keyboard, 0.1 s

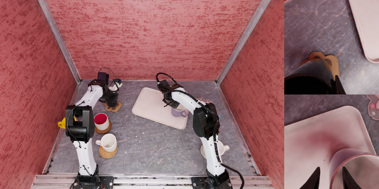R 223 813 588, 34 88 33, 76 -5 -65, 39. L -172 774 606, 29 87 39, 82 -2 -57, 11. Camera 883, 1 77 63, 100 -1 0

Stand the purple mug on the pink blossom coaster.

R> d1 f4 s2 L> f5 s2 k1 x11
